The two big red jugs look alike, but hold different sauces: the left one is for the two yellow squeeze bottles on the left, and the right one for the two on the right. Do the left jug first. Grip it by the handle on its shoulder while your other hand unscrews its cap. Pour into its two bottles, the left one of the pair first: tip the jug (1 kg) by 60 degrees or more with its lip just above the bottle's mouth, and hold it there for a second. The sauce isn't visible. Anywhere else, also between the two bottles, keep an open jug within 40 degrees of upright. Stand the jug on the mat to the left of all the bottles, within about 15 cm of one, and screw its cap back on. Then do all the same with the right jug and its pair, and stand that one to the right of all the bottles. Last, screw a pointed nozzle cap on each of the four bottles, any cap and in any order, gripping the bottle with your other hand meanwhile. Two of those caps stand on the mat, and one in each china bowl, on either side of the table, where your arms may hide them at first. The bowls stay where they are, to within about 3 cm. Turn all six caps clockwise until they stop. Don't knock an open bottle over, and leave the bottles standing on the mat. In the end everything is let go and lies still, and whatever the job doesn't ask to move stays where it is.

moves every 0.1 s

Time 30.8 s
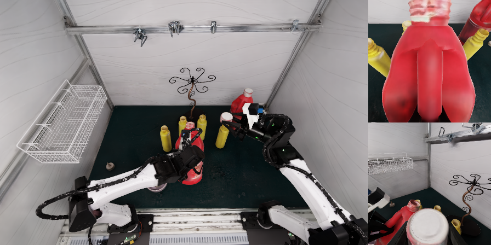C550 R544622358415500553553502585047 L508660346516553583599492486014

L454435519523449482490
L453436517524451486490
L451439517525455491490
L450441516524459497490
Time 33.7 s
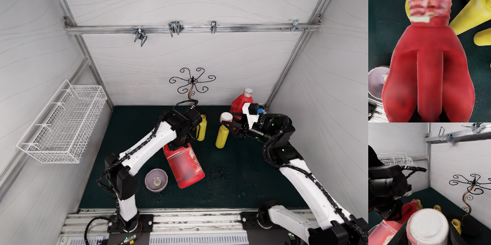C550 R544623358415500553553502585047 L495665353489594531590496543014

L488487505504497503490
L488487503504496502490
L487486503504496502490
L488486503504497502490
L488486503504497502490
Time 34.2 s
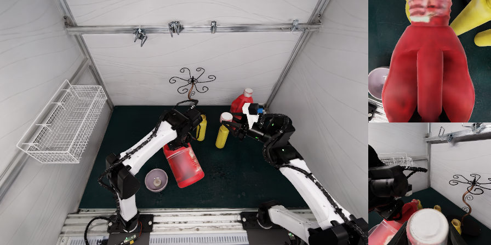C550 R544623358415500553553502585047 L495665354488594531590497543014

L489487504504497502490
L490490504504497502490
L493492503503498501490
L496495502
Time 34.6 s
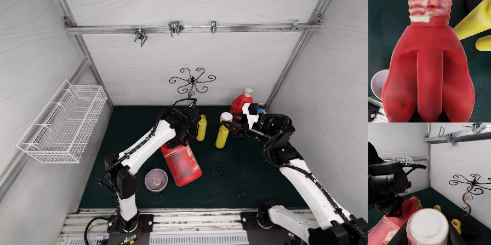C550 R544623358415500553553502585047 L492663355485593533589498545014

L499496500
L500497500
L501497500
L500497500
L501497500
L500497500
L500497500
L500498500
L500498500
L500498500
L500498500
hold
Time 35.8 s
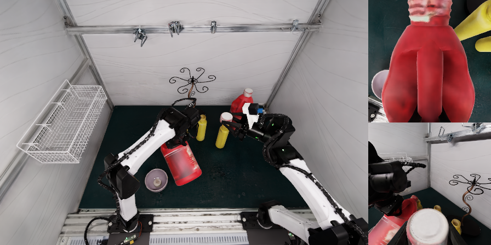C550 R544623358415500553553502585047 L492662355485593533589498546014

hold
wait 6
L500502499
L500503498499500501490
L500503498
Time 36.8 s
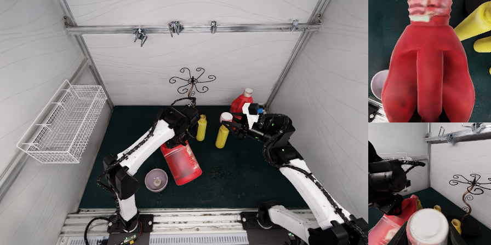C550 R544623358415500553553502585047 L492661355486593534589497546014

L500503498
L500503499500500501490
L500502500
L500501503505499503490
L501501506510498505490
L498500510520497509490
L497498513528496513490
L493494511533496516490
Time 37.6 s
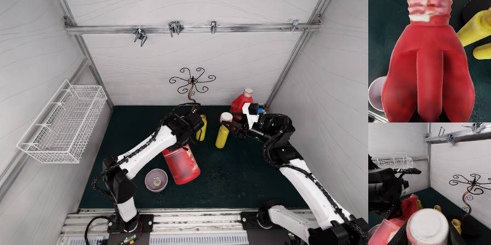C550 R544623358415500553553502585047 L492664355479586546589498546014

L490489512536495519490
L490474512538496520490
L491459511539497522490
L506447508539502513490
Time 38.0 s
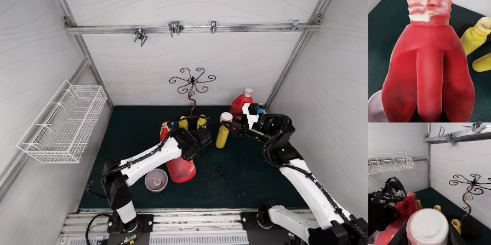C550 R544623358415500553553502585047 L492663354469571563590500545014

L519441505537506506490
L527448510532513500490
L530457517529517497490
L525468526526519499490
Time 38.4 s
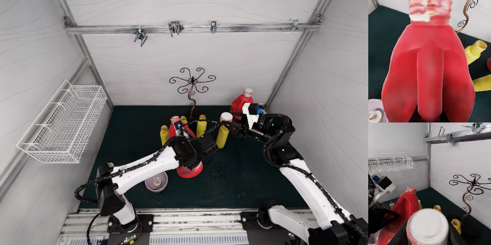C550 R544623358415500553553502585047 L502654352485557581596488526014

L521474532525518502490
L517489537519517504490
L516500541513516502490
L510508539499511500490
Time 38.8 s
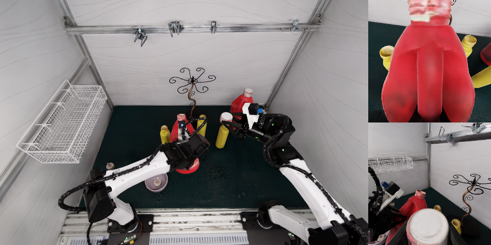C550 R544623358415500553553502585047 L503660359497553585600496506014

L507510536488507499490
L508505527481504498490
L512504520477504498490
L513502509474504497490
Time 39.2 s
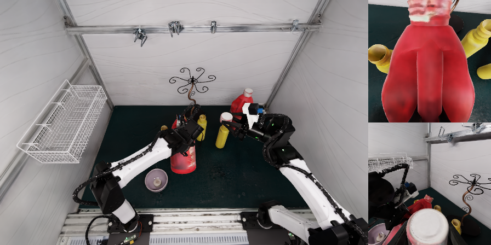C550 R544623358415500553553502585047 L501664365498572569600498504014

L511502500472504498490
L508500497473503499490
L506500496473502499490
L505501498477502499490
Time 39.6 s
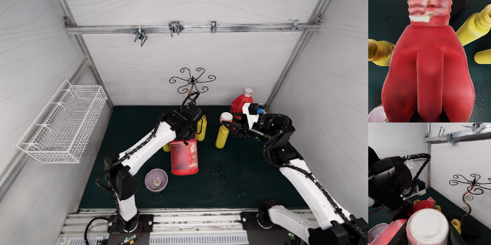C550 R544623358415500553553502585047 L502661365502588548600497503014

L505503500481502499490
L505506503487501500490
L506508505491501501490
L506510504494502501490
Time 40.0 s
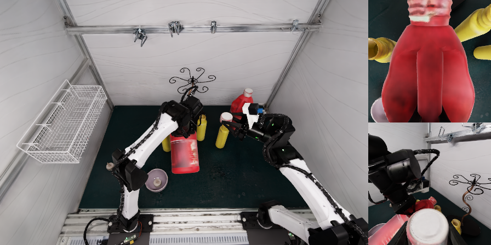C550 R544623358415500553553502585047 L502659366502592539600496505014

L506510504496502500490
L506510503497502500490
L506510503497502500490
L506509504498502500490
L507509504498502500490
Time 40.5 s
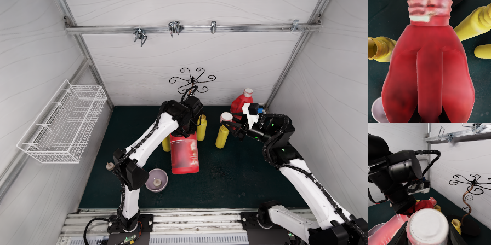C550 R544623358415500553553502585047 L502659366502593537600496504014

L506509504
L505507504
L504503503
L503498502
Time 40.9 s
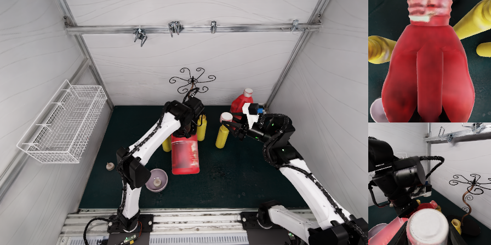C550 R544623358415500553553502585047 L503662367501594535600497503014

L501496502
L500497501
L500498500
hold
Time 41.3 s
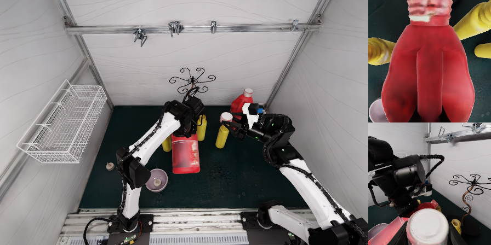C550 R544623358415500553553502585047 L504662367502593536600496503014

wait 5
L499499499
L498498498
L498498498
L498498498
L499498499
L499497501
L502496505506499499490
L505494509510499498490
L507492515520498498490
L506487519529497497490
L505481518536495497490
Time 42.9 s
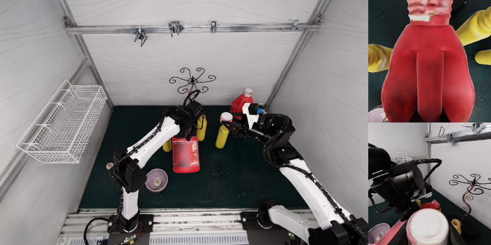C550 R544623358415500553553502585047 L504665369501589546600497502014

L505474520541494496490
L505466521544493494490
L504460521547492493490
L506452513544496490490
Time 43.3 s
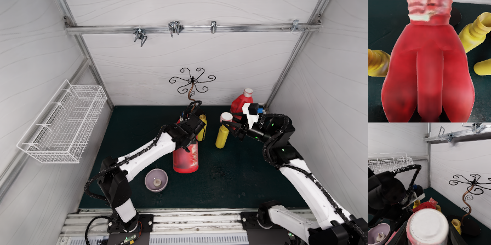C550 R544623358415500553553502585047 L504666367501573568600497501014

L509444504542500487490
L508432497537510484490
L506423494533518481490
R501500500 L498417493531523482490
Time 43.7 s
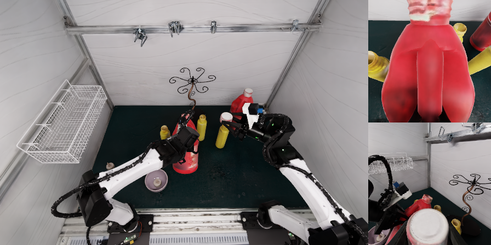C550 R544623358415500553553502585047 L504661361514560579599494487014

R501500501501501500500 L495416491530526484490
R493500500 L487420490530526486490
R485501500 L482425487530526487490
R465504498502499500500 L475431487530524488490
